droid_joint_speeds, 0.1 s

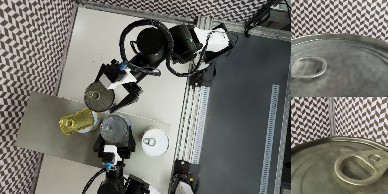R joints 33 99 140 -46 -18 -1, 348 -20 559, 62 78 -11, 78 -63 -2, 73. L joints -15 81 75 6 68 0, 323 67 411, 15 -99 0, -99 -15 2, 84. Camera 232 4 1038, 3 -9 -100, -98 -18 -1

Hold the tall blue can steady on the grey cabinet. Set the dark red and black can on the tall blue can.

[0.26, 0.08, 0.02, 0.06, 0.03, -0.01, 0.66, 0.00, 0.00, 0.00, 0.00, 0.00, 0.00, 0.55]
